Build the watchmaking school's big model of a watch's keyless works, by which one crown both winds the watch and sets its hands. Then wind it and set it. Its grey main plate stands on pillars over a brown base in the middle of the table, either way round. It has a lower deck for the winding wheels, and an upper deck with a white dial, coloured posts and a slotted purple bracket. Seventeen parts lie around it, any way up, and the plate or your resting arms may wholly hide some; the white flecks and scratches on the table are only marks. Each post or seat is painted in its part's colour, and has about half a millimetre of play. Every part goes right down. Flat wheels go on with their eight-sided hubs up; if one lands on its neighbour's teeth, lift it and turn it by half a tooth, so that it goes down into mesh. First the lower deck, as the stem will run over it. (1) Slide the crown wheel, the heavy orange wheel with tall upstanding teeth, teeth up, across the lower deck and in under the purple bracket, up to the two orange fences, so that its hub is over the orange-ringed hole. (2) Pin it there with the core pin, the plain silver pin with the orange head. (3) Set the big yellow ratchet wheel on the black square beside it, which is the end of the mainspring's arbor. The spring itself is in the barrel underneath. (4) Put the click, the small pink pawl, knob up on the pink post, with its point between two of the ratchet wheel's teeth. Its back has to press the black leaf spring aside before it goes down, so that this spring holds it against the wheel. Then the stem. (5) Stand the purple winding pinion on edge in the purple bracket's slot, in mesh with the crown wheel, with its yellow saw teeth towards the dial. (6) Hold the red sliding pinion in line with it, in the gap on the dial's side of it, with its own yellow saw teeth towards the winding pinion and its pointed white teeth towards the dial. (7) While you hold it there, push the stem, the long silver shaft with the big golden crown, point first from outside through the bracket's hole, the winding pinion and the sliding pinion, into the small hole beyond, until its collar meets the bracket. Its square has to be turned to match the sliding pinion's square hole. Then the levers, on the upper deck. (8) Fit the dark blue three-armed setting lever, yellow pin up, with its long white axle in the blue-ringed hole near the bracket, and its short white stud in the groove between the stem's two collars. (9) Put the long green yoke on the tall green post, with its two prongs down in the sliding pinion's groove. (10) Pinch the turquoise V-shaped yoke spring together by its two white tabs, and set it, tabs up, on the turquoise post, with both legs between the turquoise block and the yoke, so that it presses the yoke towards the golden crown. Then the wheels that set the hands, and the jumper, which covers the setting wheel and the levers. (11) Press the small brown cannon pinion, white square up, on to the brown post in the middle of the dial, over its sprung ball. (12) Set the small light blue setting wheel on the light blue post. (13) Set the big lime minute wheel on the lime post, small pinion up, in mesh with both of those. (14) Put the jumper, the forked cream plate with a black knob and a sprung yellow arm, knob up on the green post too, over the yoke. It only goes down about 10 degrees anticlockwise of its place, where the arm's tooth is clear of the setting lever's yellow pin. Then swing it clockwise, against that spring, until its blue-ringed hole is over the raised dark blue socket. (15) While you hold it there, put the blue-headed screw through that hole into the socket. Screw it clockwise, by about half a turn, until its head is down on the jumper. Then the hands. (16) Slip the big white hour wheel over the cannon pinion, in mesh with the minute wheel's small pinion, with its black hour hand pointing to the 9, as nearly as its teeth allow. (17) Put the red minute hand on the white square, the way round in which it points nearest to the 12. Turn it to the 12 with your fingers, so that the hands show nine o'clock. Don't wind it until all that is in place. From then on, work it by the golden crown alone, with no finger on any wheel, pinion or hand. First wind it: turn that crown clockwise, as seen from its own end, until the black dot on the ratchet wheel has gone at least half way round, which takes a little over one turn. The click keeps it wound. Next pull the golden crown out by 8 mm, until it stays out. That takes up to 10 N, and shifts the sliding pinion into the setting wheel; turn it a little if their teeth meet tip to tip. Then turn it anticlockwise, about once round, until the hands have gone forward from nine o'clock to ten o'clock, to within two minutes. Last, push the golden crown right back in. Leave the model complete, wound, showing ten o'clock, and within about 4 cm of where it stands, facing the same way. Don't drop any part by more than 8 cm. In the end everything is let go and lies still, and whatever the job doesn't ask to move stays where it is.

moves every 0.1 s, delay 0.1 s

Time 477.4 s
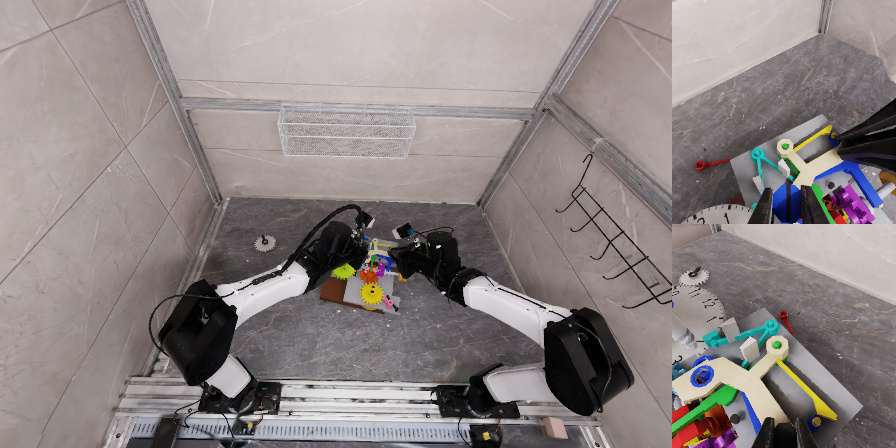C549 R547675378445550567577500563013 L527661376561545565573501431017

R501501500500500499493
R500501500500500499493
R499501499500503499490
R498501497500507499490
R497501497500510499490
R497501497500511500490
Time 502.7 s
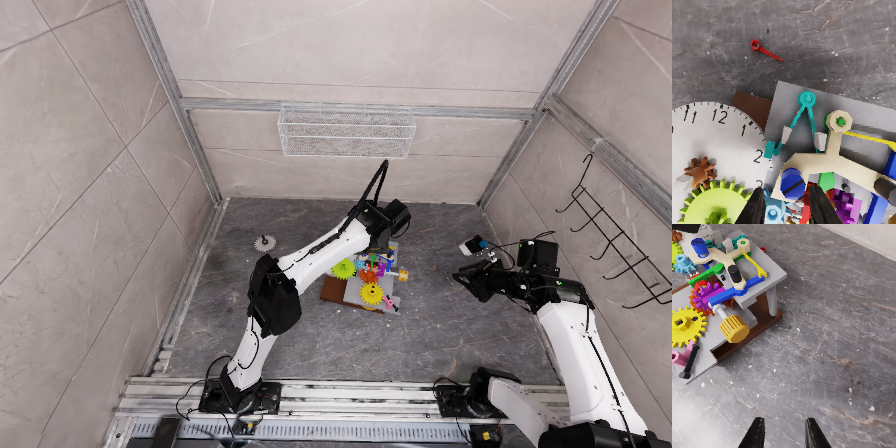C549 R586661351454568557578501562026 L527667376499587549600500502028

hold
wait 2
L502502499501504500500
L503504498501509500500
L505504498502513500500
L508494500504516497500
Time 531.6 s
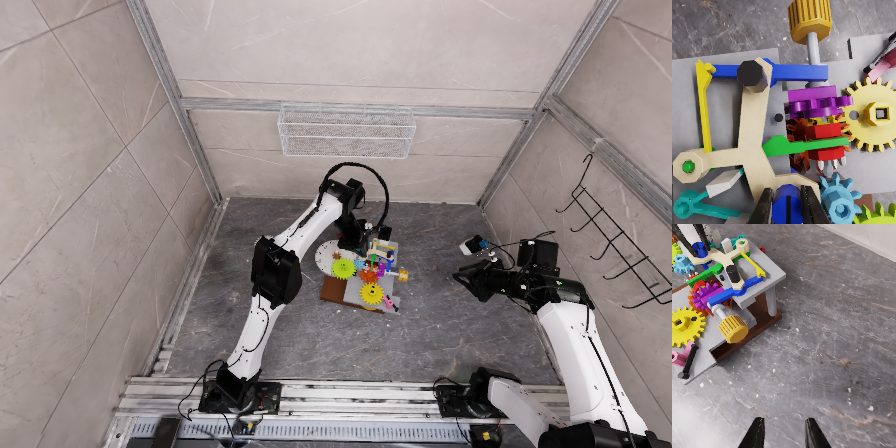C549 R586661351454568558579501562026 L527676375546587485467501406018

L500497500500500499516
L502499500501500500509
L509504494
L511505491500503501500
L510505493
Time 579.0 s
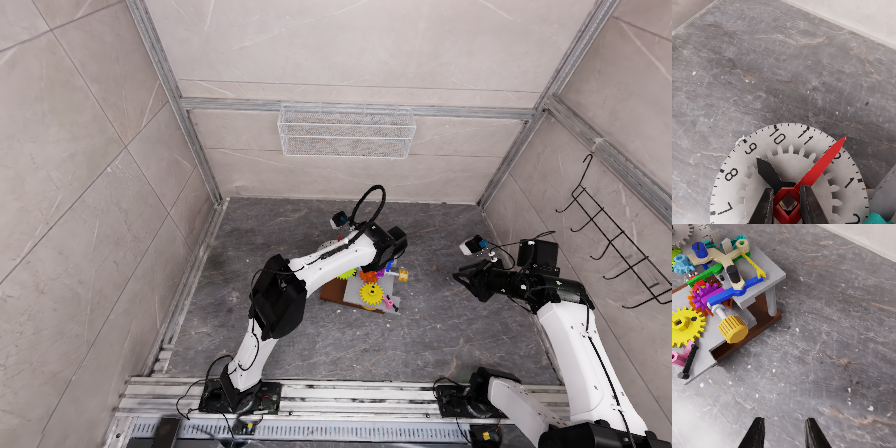C549 R586661351454568558579501562026 L507669376455564562582502557017

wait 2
L498501501
L497501502
L497501502
L498499502
L499498502
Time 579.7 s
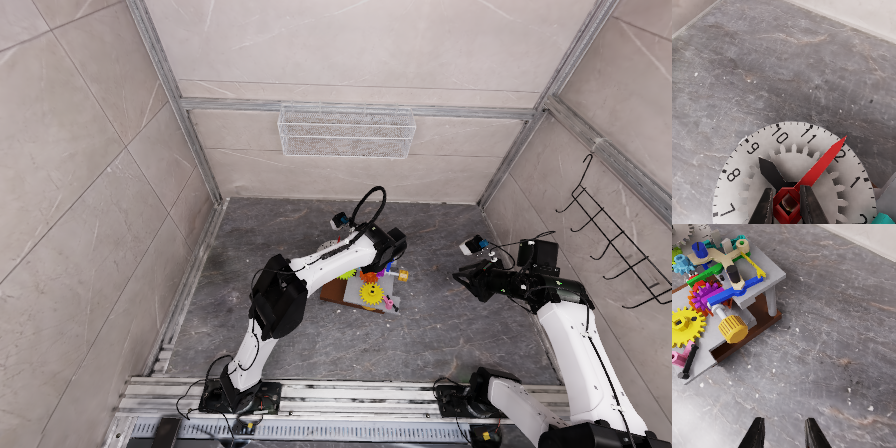C549 R586661351454568558579501562026 L506670376454564562582505556017

L499498503
L499497503
L500497502
L500497501
L499497501
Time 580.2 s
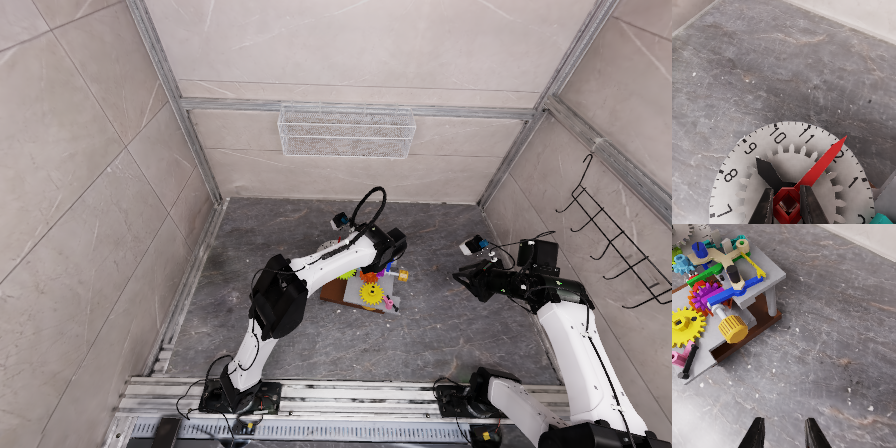C549 R586661351454568558579501562026 L507670376455564562583504556017

L499497500
L499497500
L498497500
L498497500
L499498500
L499497500
L499497500
L499497500
L500498500
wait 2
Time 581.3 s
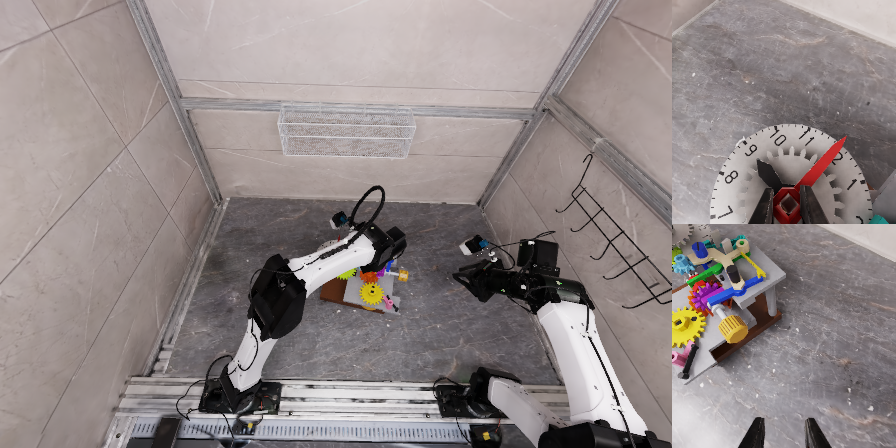C549 R586661351454568558579501562026 L506669376455564562582503557017

hold
hold
L500502500
L500503500499500501490
L500504500
L500505500
L501506500498500502490
L501506500
L500506500
L500506500
L500506500
L500506500
L500506500
L501505500
L501504500
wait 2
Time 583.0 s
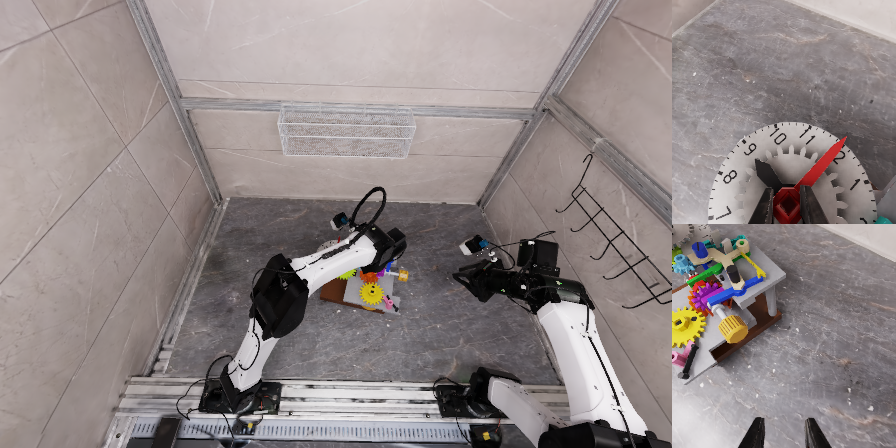C549 R586661351454568558579501562026 L506671376454564562582505557017

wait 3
L500502500501499498490
L500506500503499496490
L500506500503499496490
L500505500503499496490
L500501500503499496490
L500501500502499496490
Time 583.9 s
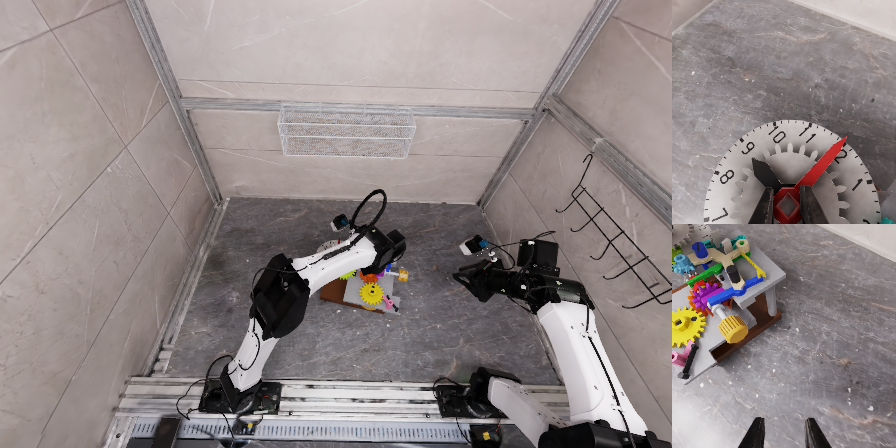C549 R586661351454568558579501562026 L506672376454564562582504556017

L499501499502499496490
L499501499502499496490
L500501500502499497490
hold
hold
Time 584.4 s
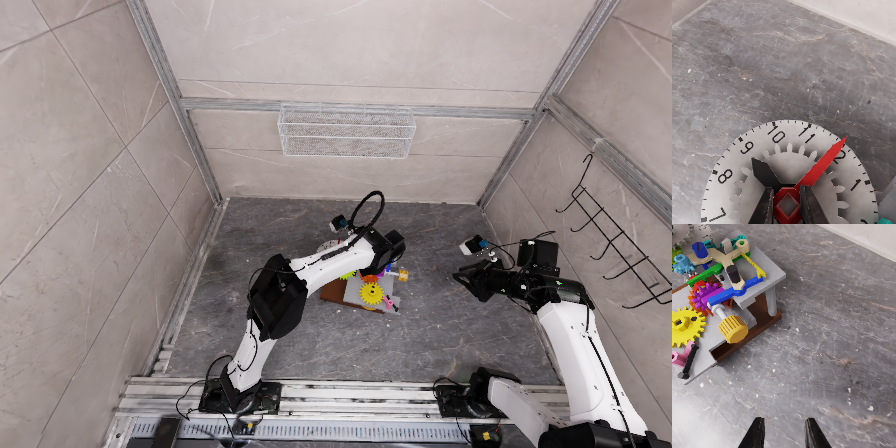C549 R586661351454568558579501562026 L506672376455564563582501557017

hold
L499501499499503500490
L499501499499506500490
L500501500499506500490
L501501500498505501490
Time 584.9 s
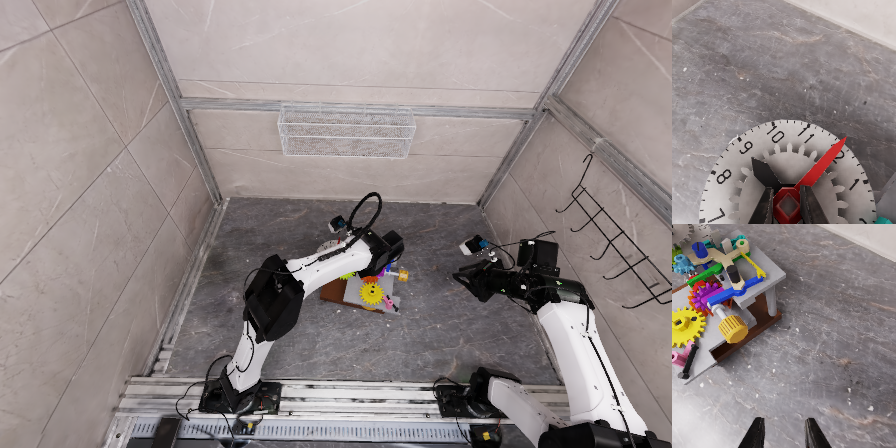C549 R586661351454568558579501562026 L506672376459563566584498555017

L501501500498503502490
L500501500498503502490
L500501499497502502490
R497502501505497499500 L499501499497502502514
R495505502511494497500 L500501499498501502512
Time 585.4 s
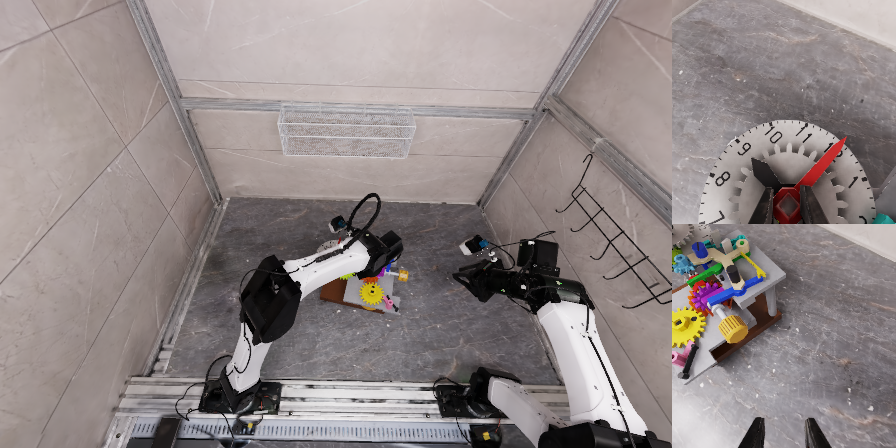C549 R586661351454567558579500562026 L506672376459563566584499553019

R493507503515491496528 L500496500499501501509
R492505504517489496528 L501491500
R490502507520487495515 L501478500
R489501508522486494500 L501464500
R488501508524485494500 L499466500501503500500
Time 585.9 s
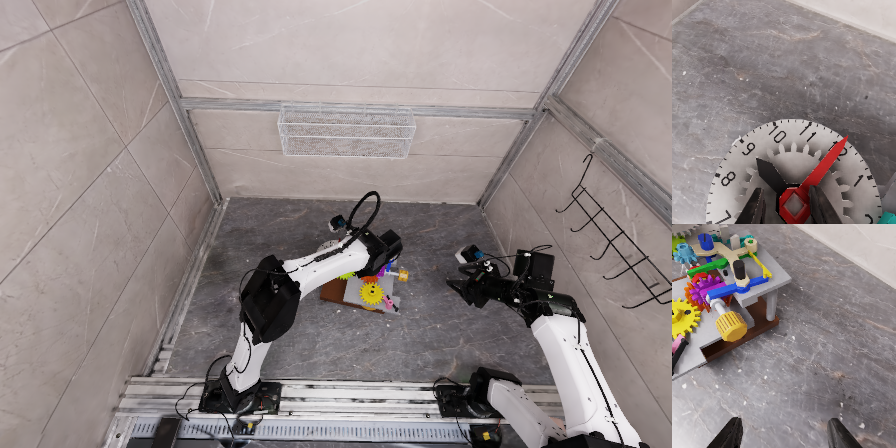C549 R584666352452560564572485568054 L506669376460564565585500553028

R487500508525484494500 L494479497501505501500
R486499509526483493500 L489490493499507502500
R486499509527483493500 L488491493501508500500
R486498508528483493500 L491487495503511497500
R486498507529483493500 L492487496504513496500
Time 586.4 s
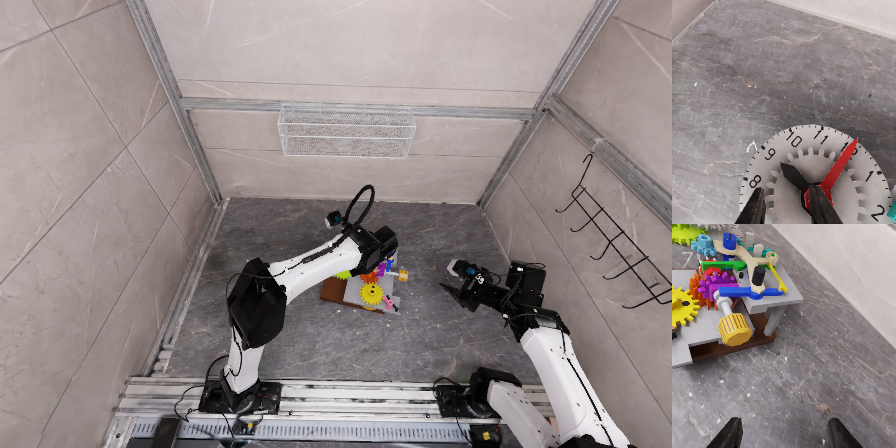C549 R581670353445547569558462572054 L501667373462566565589506546028

R487496507529483493500 L491487496504516496500
R488495507529484492500 L490487496504518496500
R489495507528484492500 L487487495504521496500
R489497506527485493500 L485486495504524496500
R488497505526485493500 L485485495504526495500
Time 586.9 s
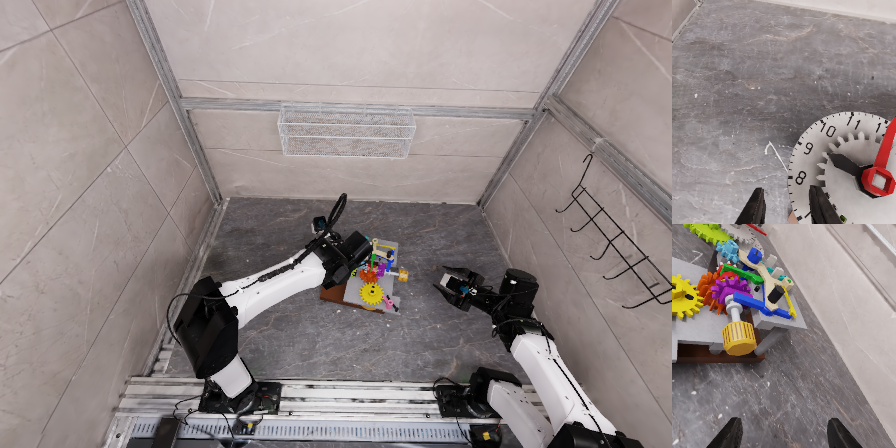C549 R577671355436532570540437566054 L490667367477568570596506526028

R488498503524486494500 L487484495505528495500
R489496503524487494500 L489484495505529496500
R489495502524487494500 L490485495505530496500
R489496502523487494500 L491485495504531496500
R489497501521488494500 L492485494505531496500
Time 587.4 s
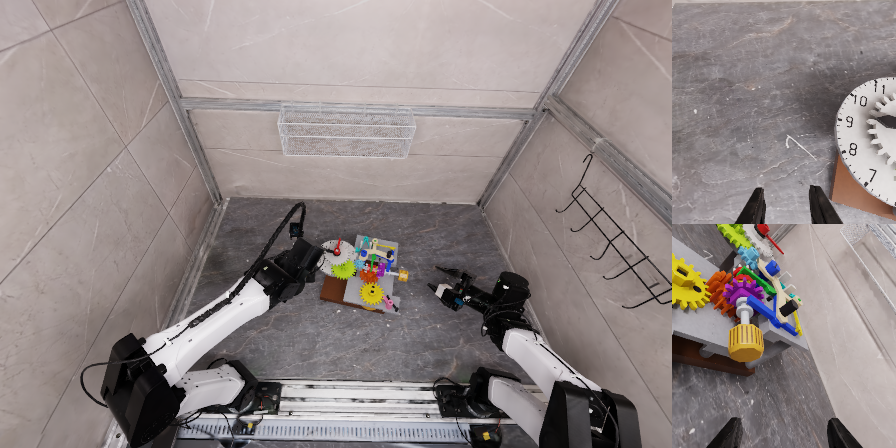C549 R574674357428522565527422556054 L476666360499570572600504497028

R490497500521489494500 L495484494505530497500
R490497498520489495500 L498485494505530497500
R491499498519489495500 L500485495505528497500
R490499498519489495500 L499488494505526498500
R490499498519489495500 L500489492504525498500
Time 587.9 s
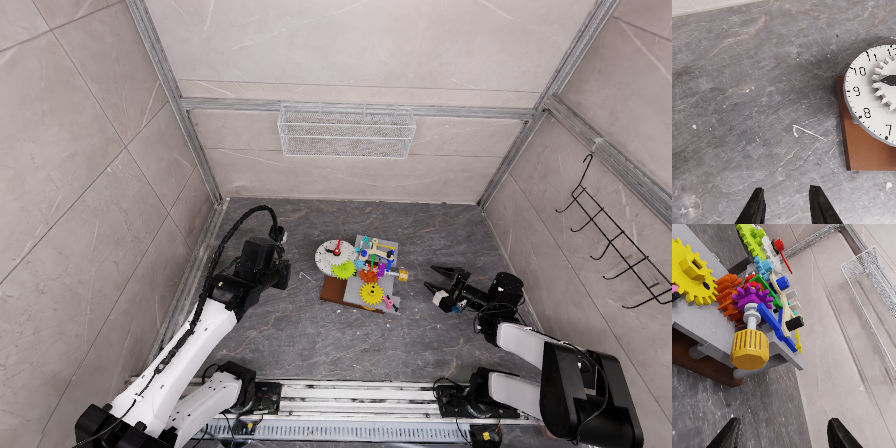C549 R571676358421514559515410541054 L466664356521570568595502469028

R490500497518490495500 L500489492504524498500
R491500497518490495500 L500489492504523498500
R491501497518490495500 L500488493504523498500
R491502497518490495500 L500486493505522498500
R490501498519489495500 L500483495506521498500
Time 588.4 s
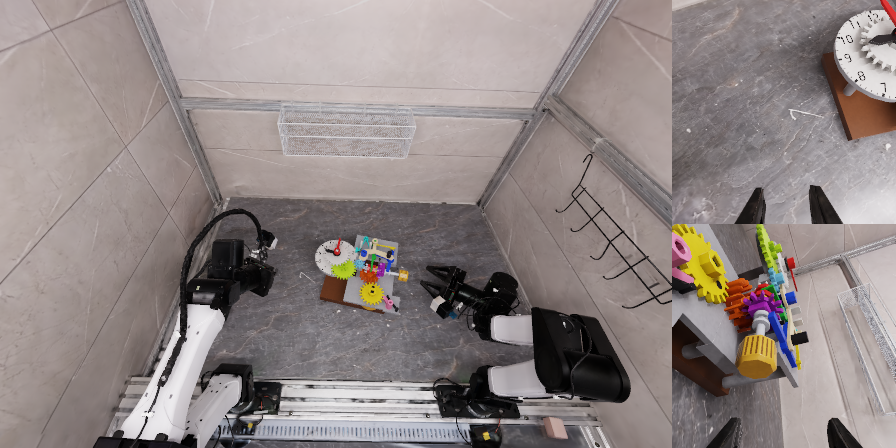C549 R568678358415509552506404526054 L460666351534572560588499452028

R490500498520489495500 L501480497507520498500
R491499500521489494500 L501478499508519498500
R491498502524488494500 L505479501508515498500
R490499503526487493500 L508481503508512498500
R489502502527486493500 L509482505507509498500
